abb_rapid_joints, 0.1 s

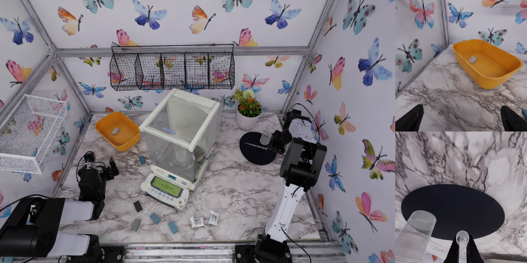R joints -20 128 105 -61 -15 96, 439 -420 61, 19 22 -96, -89 44 -7, 11. L joints -2 82 10 56 -19 -5, 340 347 117, 92 29 -25, 30 -96 0, 94. Camera -122 -69 885, 63 0 -77, -1 -100 0
T_ROB_R: MoveAbsJ [-20.5,127.8,104.7,-61.2,-14.7,96.0], vmax, fine, tool0;
T_ROB_R: g_MoveTo 10.7;
T_ROB_L: MoveAbsJ [-2.3,81.6,10.5,55.9,-18.6,-5.0], vmax, fine, tool0;
T_ROB_L: g_MoveTo 94.2;

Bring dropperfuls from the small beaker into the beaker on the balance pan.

T_ROB_R: MoveAbsJ [-16.2,114.4,98.0,-48.1,-3.9,77.3], vmax, fine, tool0;
T_ROB_R: g_MoveTo 0.0;
